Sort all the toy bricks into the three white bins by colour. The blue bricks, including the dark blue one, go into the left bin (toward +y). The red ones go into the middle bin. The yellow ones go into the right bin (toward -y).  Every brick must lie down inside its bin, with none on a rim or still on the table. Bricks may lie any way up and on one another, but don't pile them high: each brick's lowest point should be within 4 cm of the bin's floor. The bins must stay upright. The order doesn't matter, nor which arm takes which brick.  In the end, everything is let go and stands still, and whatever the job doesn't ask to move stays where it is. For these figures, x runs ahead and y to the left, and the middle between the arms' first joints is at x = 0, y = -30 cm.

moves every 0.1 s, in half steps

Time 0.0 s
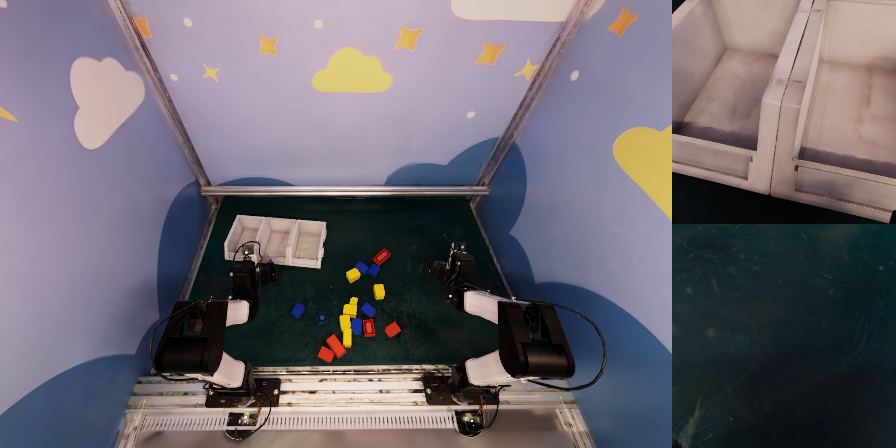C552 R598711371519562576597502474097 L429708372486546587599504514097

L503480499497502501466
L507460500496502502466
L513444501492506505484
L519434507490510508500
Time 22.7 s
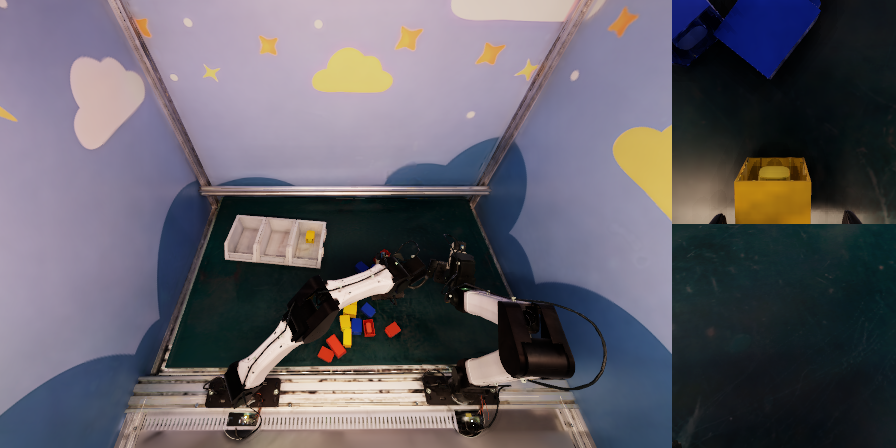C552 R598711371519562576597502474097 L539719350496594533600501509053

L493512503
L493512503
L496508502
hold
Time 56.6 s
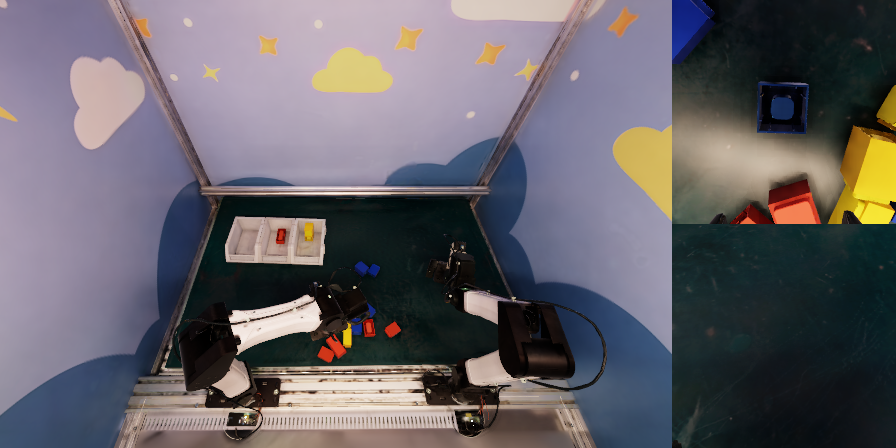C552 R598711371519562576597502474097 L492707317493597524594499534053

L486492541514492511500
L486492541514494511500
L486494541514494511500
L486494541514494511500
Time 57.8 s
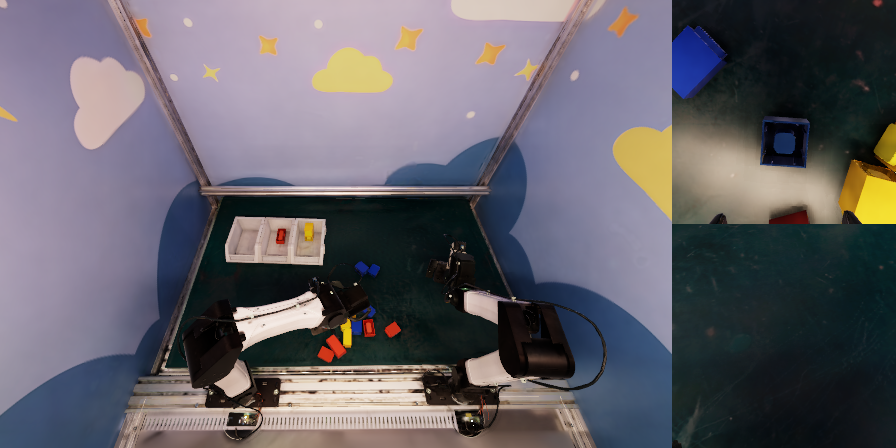C552 R598711371519562576597502474097 L491706321487594530593501536053

L496522507498510499500
L490542515498516499500
L488542511498514499500
L495546511499512497500
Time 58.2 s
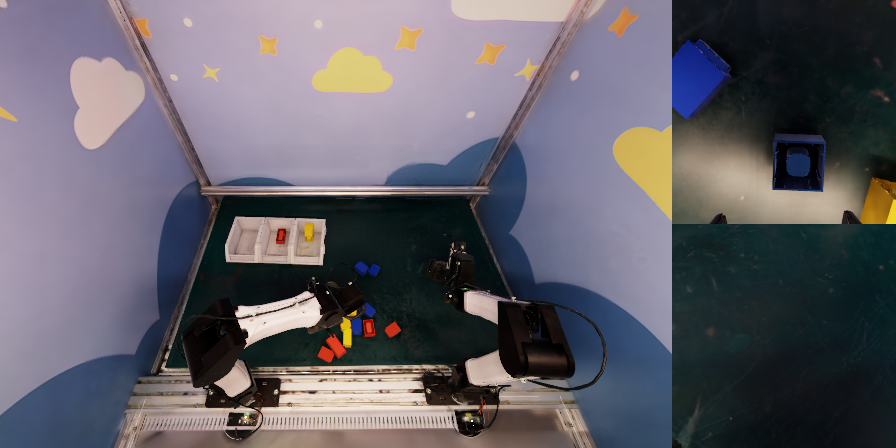C552 R598711371519562576597502474097 L488710323486594530595503532053

L504542512500510496500
L505542510500506496500
L502542508
L503538507
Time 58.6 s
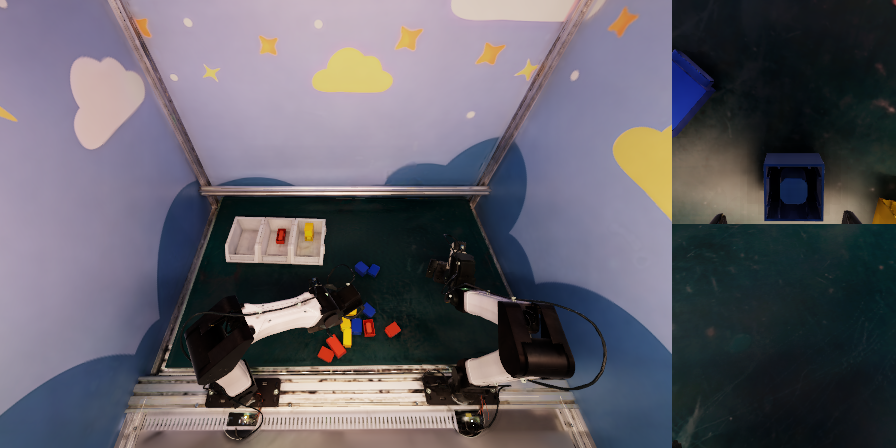C552 R598711371519562576597502474097 L488715325488594531596503530053

L501534506
L501532503
L501530503
L499528502
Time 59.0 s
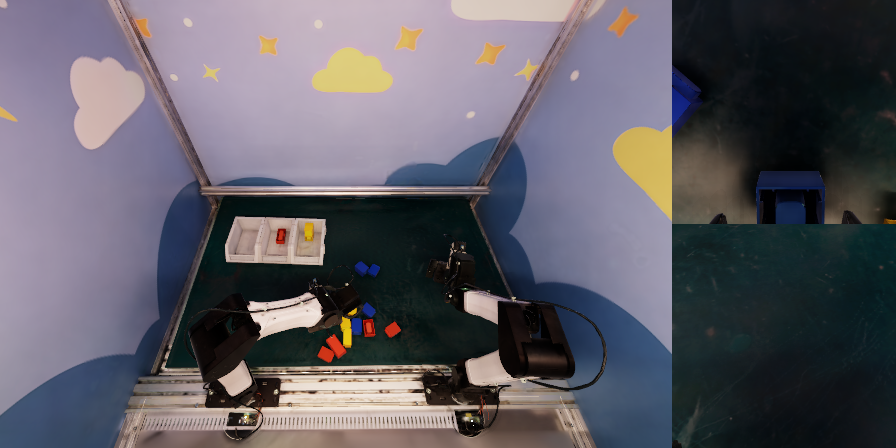C552 R598711371519562576597502474097 L488718327488594532596502529053

L499528502
L498526499
L499520497
L499516494
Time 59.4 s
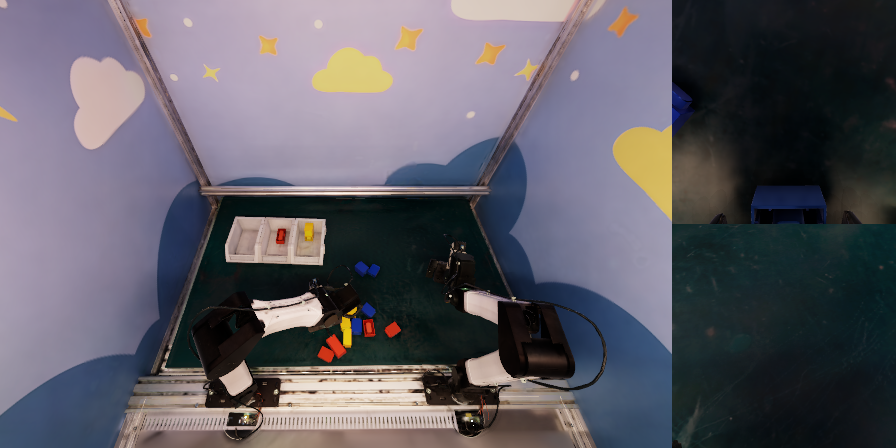C552 R598711371519562576597502474097 L488720328489594532596502529053

L500514493
L498512492
L496512491
L496514491
